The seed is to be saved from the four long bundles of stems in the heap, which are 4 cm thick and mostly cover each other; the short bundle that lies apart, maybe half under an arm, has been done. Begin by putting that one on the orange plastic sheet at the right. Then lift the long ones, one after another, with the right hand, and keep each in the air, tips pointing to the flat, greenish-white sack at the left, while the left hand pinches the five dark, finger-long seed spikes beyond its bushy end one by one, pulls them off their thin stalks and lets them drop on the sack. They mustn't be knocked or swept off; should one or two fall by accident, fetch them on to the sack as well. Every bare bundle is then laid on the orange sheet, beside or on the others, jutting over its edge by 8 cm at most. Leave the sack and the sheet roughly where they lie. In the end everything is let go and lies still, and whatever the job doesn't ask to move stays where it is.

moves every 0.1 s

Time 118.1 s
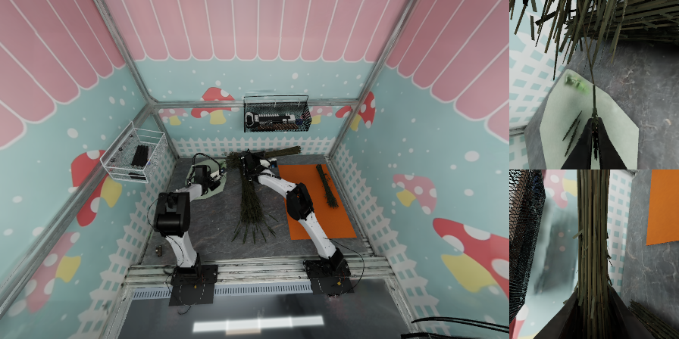C551 R521674423551518584515595471037 L450704401527565571560546435006

L502491502
L491496496
L479501490
L469506485
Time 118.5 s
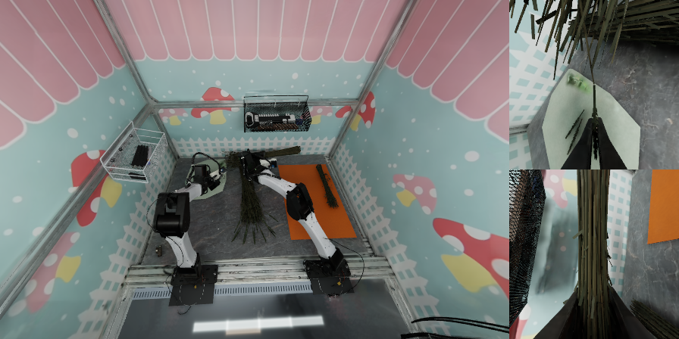C551 R520674423550518585514595472037 L449703401527564572561547436006

L462512480
R505501501 L454512488
R511501503 L450511496
R509501503 L458507502
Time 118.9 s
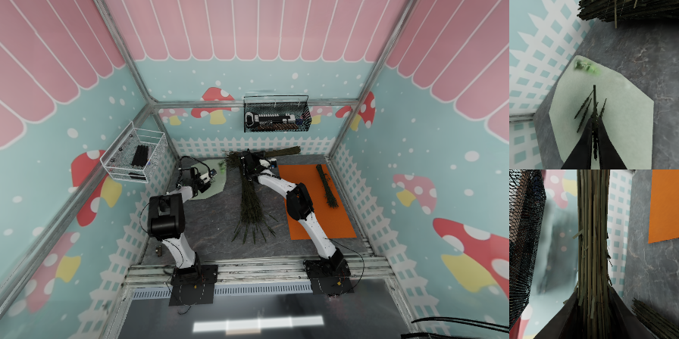C551 R521673424551517584513595473037 L434703398525563574562548438006

R500502499 L474505506499503500496
R493502496 L483507507498504499496
R490502495499497499490 L486509505497504498496
R492502496 L485511502497502498496
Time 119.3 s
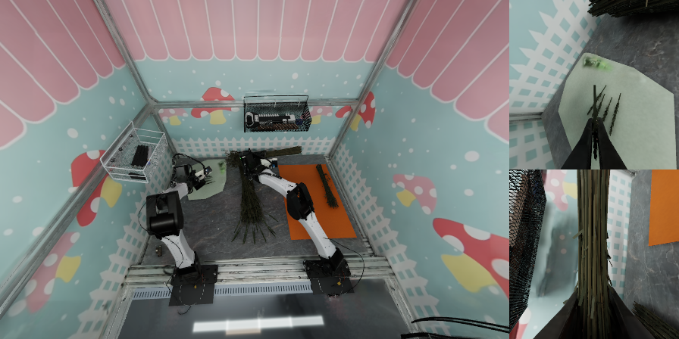C551 R521673424551517584513595473037 L429701401525562574560550437006

R496502497 L486512501497502498496
R500502500 L488513500497502498496
R502501501 L489512501497502498496
R501498501 L489512501498501498496
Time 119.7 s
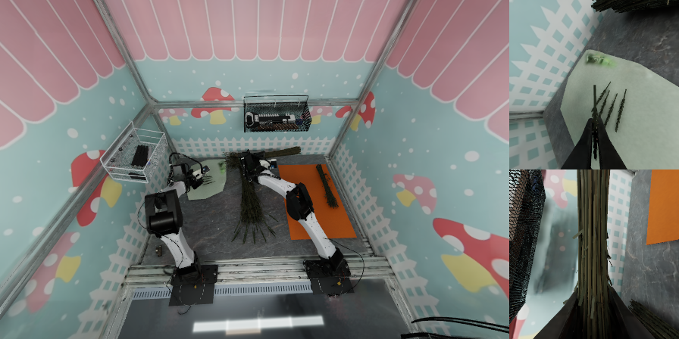C551 R520674423551517585515595472037 L426701402525563573560550437006

R501498501 L489511501498501498496
R501497501 L491512501498501498496
R501497501 L493512500498501497496
R500497500 L495512499498501497496
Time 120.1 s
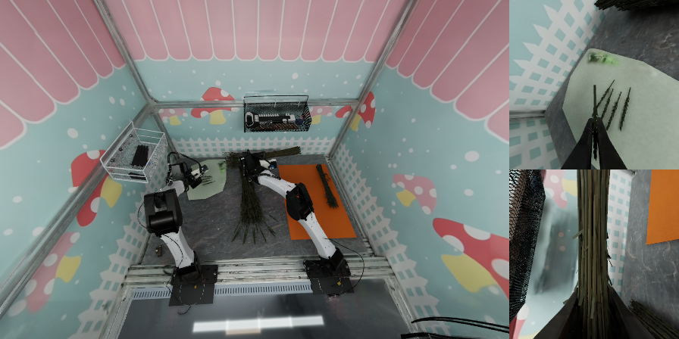C551 R520675423551517585515595472037 L424701403525563574560550437006

R500497500 L496512498498501497496
R499496500 L496512499498501498496
R500496500 L496513499498501498496
R500496500 L496511499
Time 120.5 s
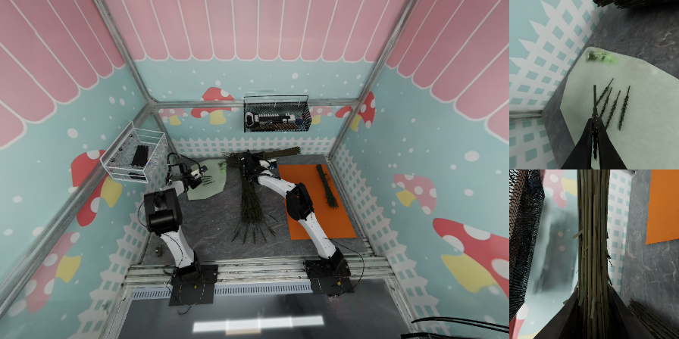C551 R520675423550517585515595472037 L423703403527563573560548436006

R500496500 L498506499
R500496500
R500496500
R500496500
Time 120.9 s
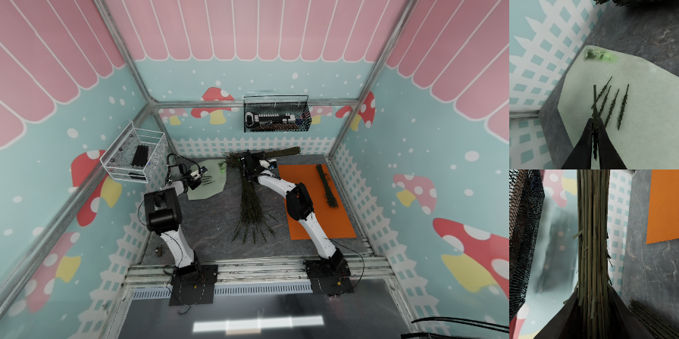C551 R520675423550517585515595472037 L423704403528564572560547435006

R500497500
R500498500
hold
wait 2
R508495495494495499490 L500499500500500500535
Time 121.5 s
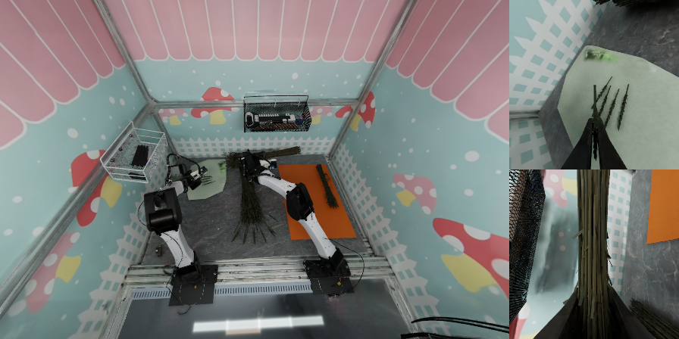C551 R520674423549518585515595472037 L423704403528564572560547435011

R516491490489489499490 L500499500500500500535
R525491485484485498490 L500499500500500500523
R529491486482483497490
R528501488481481496490
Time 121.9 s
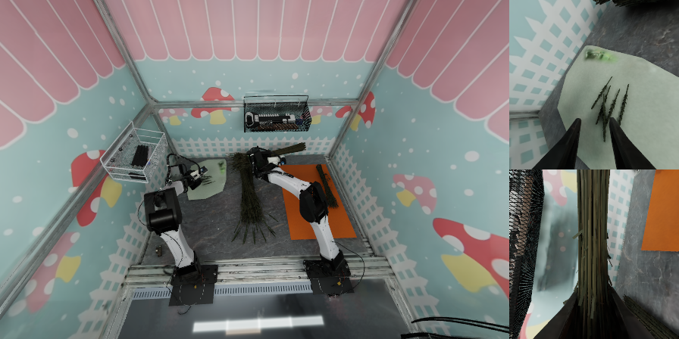C551 R529667418538528588518591463037 L423704403528564572560547435039

R524515488478479493490
R522527487477478490490
R522530487477478489490
R524530486477478488490
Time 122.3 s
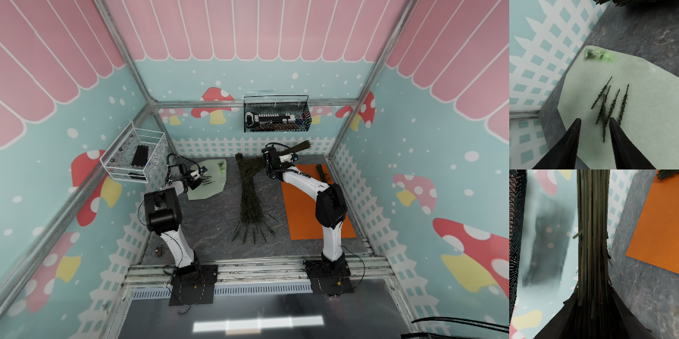C551 R539668414525543587532581451037 L423704403528564572560547435039

R526528486479478488490
R527528485480477487490
R528531484480477486490
R528533484481476485490
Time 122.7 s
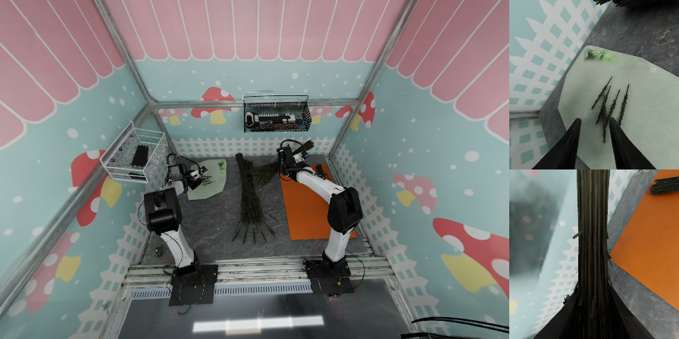C551 R551672410514556582549568445037 L423704403528563572560547435039

R529535484482476485490
R530537483483476485490
R530536484484476485490
R518529488488480489490
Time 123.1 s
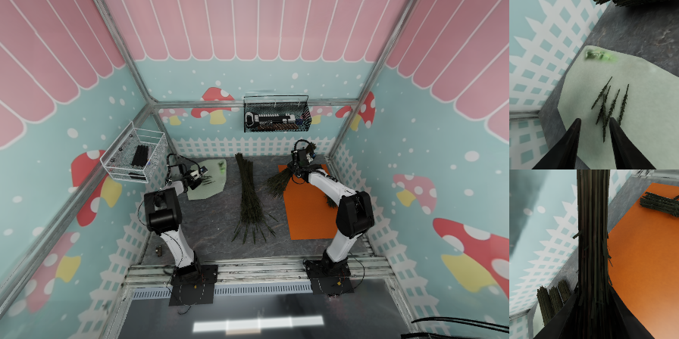C551 R564679405508566575567552447037 L423704403528564572560547435039

R517529488489480489490
R520530487489480488490
R517528488491483490490
R524529488491483489490
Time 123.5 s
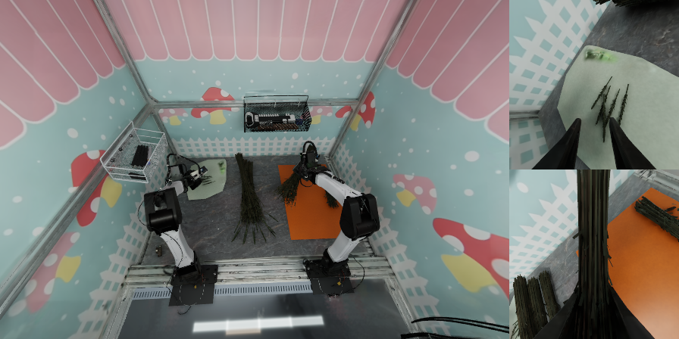C551 R571684402503571570579541455037 L423704403528564572560547435039

R525530487492481489490
R521528489493482491490
R524528489494481491490
R524527491495479490490
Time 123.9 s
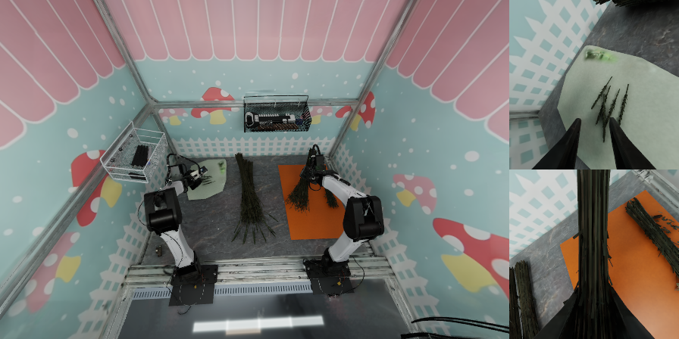C551 R581691397501576565589529464037 L423704403528564572560547435039

R520525491496481491490
R523526491497480491490
R524527490497479492490
R521525491498479493490
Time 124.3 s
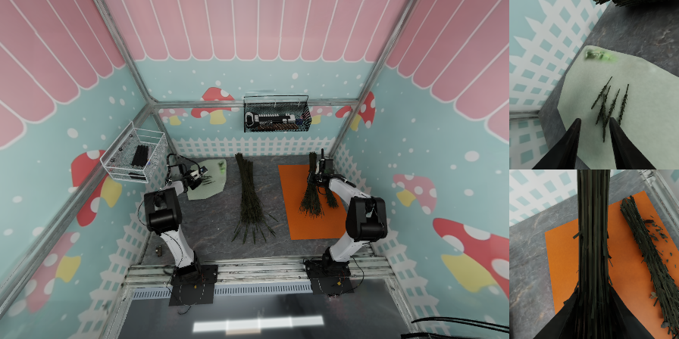C551 R591697394498579561595520478037 L423704403528564572560547435039

R524525490498479494490
R523526489499477494490
R520526489498478495490
R509532493498483497490
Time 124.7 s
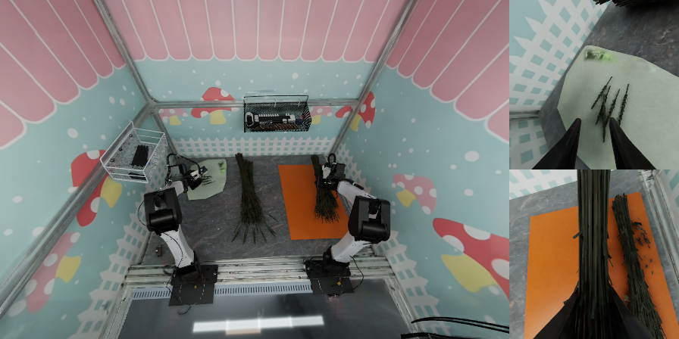C551 R602701390494579561599513492037 L423704403528564572560547435039

R496536497498487500490
R488540499497491502490
R488542499496494503490
R490538500496496503490
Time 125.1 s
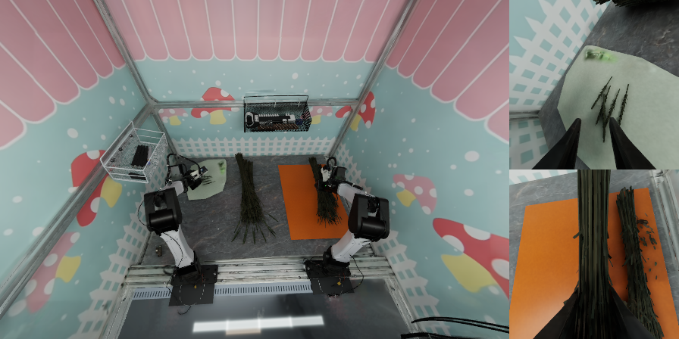C551 R602707390492579560599511499037 L423704403528564572560547435039

R490534500497497503490
R490531500497497503490
R491529498497497503490
R490529498496498503490
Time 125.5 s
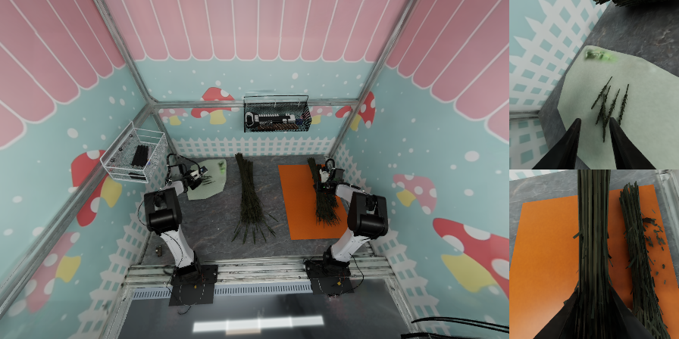C551 R602709391491578561599511500037 L423704403528564572560547435039

R490530497496498503490
R489531497495498503490
R491530496495498503490
R493528496495499503490
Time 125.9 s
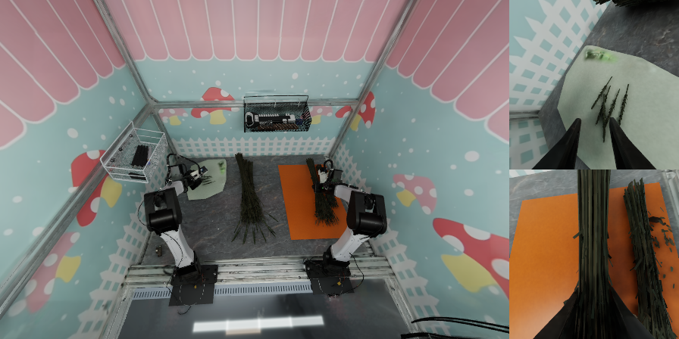C551 R600712392491578562599511501037 L423704403528564572560547435039

R494526495495499503519
R494525495495499503519
R494525494494499503517
R493526493494499503500
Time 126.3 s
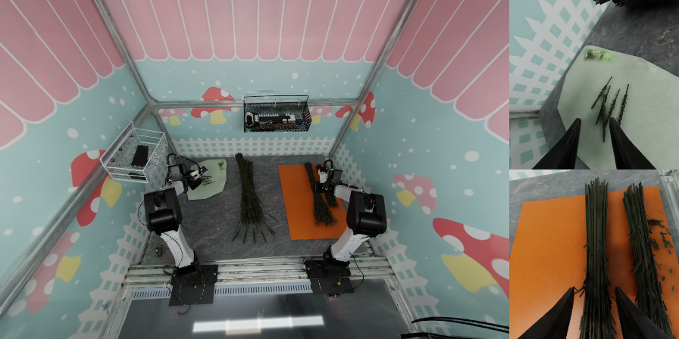C551 R601712392491577563599510501055 L423704403528564572560547435039

R493526492493499503500
R494524492493499503500
R495515494495499503500
R497506497
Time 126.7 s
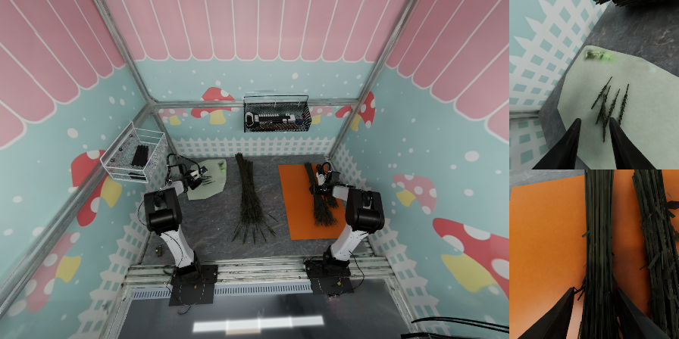C551 R599717391489580559599512502055 L423704403528564572560547435039

R498502498
R499502498
R500502498
R500502498
R500502498
R500502498
R500501498
R500502498
R500501498
R500501498
R500501498
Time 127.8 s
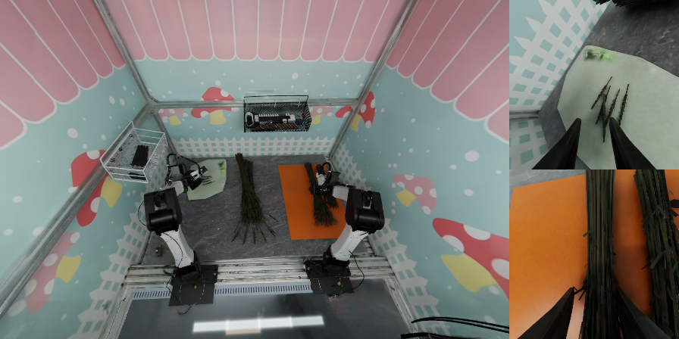C551 R599718391488580559599513502055 L423704403528564572560547435039

R500501498
hold
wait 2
R501477493 L499488502501501508500
R502453487 L497475504502503515500
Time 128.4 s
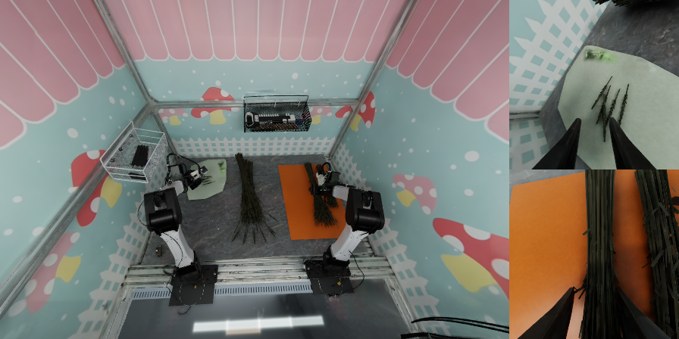C551 R599718390488581558599514502055 L423704403528564572559547435039

R497440489 L496464505504504522500
R495434498504500499500 L496459506505504525500
R481436508505499498505 L498463503503504526500
R467441510504499499505 L497469502501504527500
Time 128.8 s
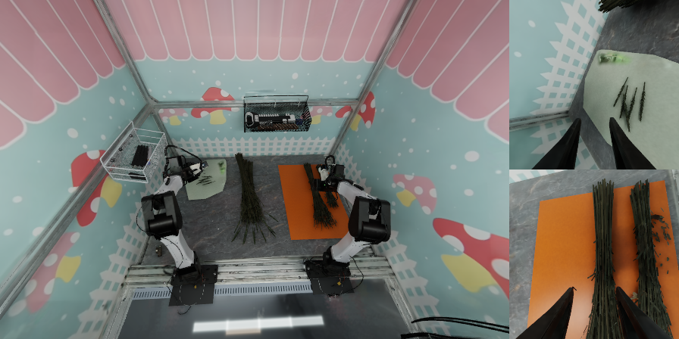C551 R595701387485582555599516503058 L421688406517562576542566437039

R455444511503498499507 L495472501500503527500
R456443512504500499500 L494471501500503528500
R461453510505502498500 L494472501500503526500
R465463508505503498500 L494474501501502524500
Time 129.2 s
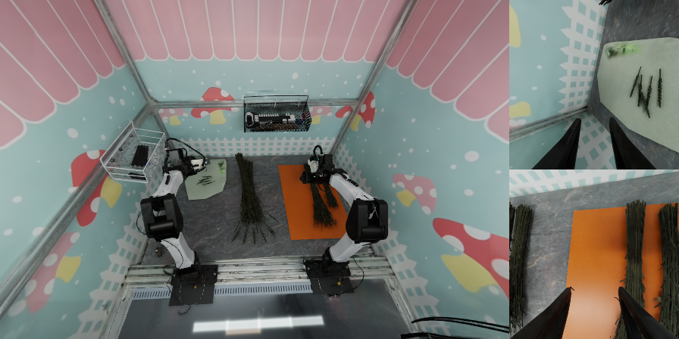C551 R577689390480582553598518510063 L420677408506562578521576438039

R469474506504503498500 L495478500501502521500
R469477508505503498500 L495480499500501520500
R467480512507503498500 L496478501500501519500
R464484513507503498500 L496475502501501519500
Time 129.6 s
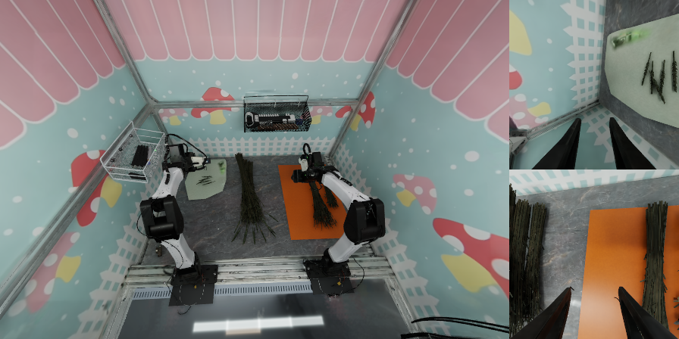C551 R563686389478583552598518512063 L419670409497561579505579439039

R463488513506503499500 L497474502502502519500
R463487515507503499500 L497475501502502520500
R463484516508503500500 L497475501502502520500
R462483516508503500500 L497473501502501520500
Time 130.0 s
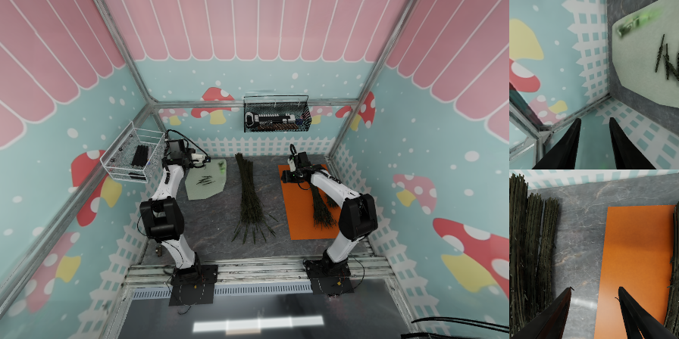C551 R549687389476583550597519514063 L418663411491557581488581442039

R461483516508503500500 L496472502502501519500
R460483516508503500500 L496471502503501519500
R460485516508503500500 L497480500502500514500
R460485515508503500500 L498490499500499509500
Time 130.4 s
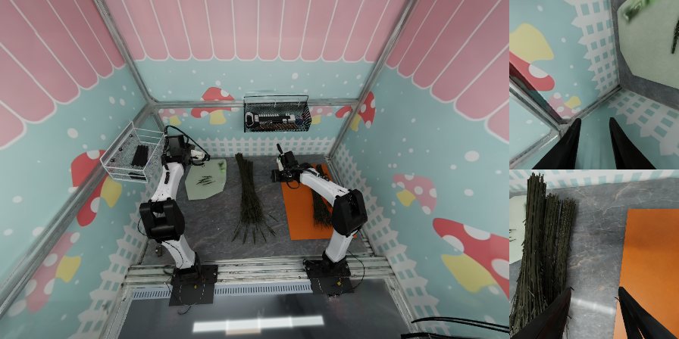C551 R534687390475583550597519517063 L417656412485553584475580445039

R460485515507503501500 L499496498500499505500
R460485515507503501500 L500497499500499504500
R460485515507503501500 L500498499500498503500
R459486514508503501500 L500498499
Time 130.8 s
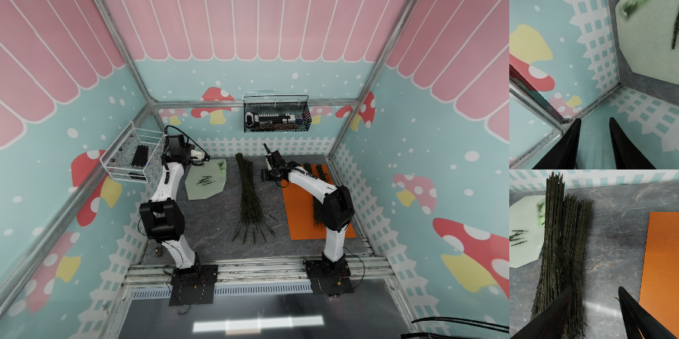C551 R520687391473583549596520519063 L417655412483553583472579445039

R459487513507503501500 L501498499
R459488513507503501500 L501498499
R462488513507503501500 L500498500
R474488512507503500500
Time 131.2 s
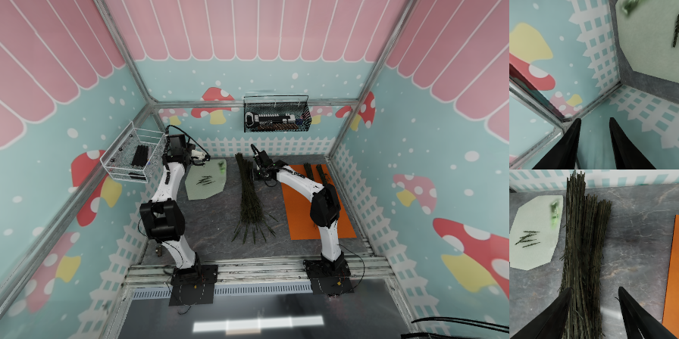C551 R506688392471582549595521521063 L417655411481552583472578445039

R479490512507504500500
R482490513507504500500
R482490513507504500500
R483491512507504500500
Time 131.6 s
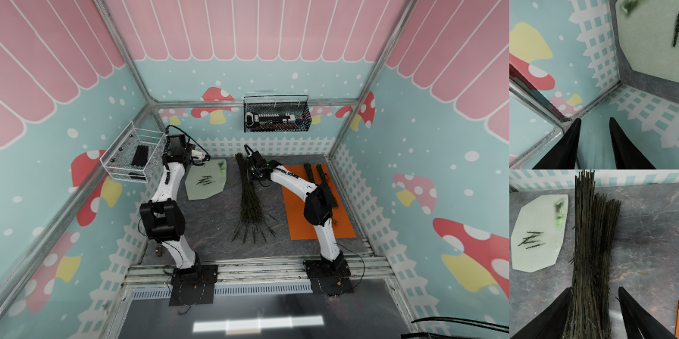C551 R500688392471582549595521521063 L417655411481552583472578444039

R486491511507504500500
R489490512507504500500
R490489512508504501500
R490488512508503501500
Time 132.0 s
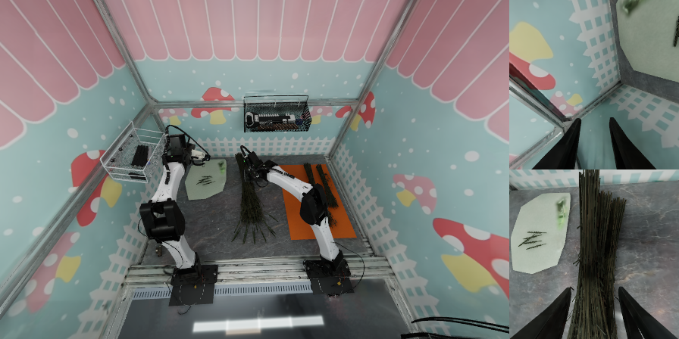C551 R496690392472583549596520521063 L417654411481552583472578445039

R489488512508503501500
R488488513508503501500
R492488512508503501500
R496488511507503500500
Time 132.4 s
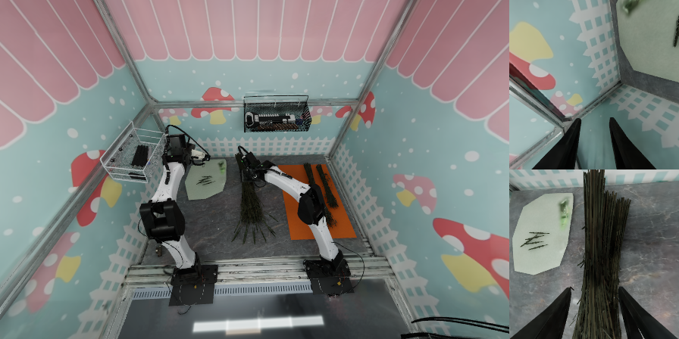C551 R494690392472583549596521521063 L417654411481552583472578445039

R498487511507504500500
R498487512507504501500
R498487512508503501500
R497488511508503501500
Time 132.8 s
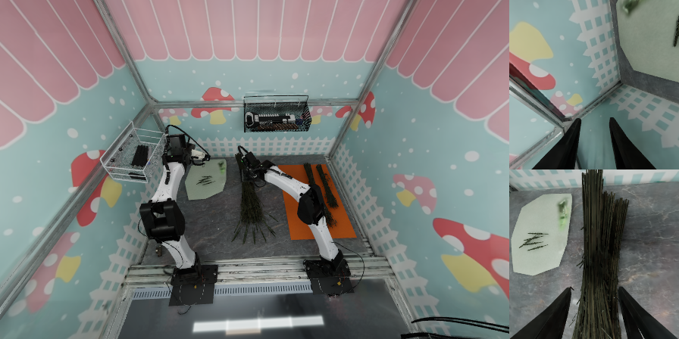C551 R494690393473582550596520520063 L417654411481552583472578445039

R497488511507502501500
R496489509506502502500
R497492507504501502500
R498497504
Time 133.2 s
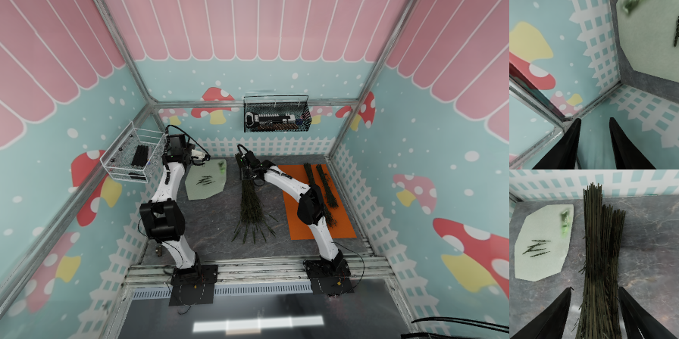C551 R493687395473579554596519519063 L417654411481552583472578445039

hold
hold
hold
hold
R493514503499499500500
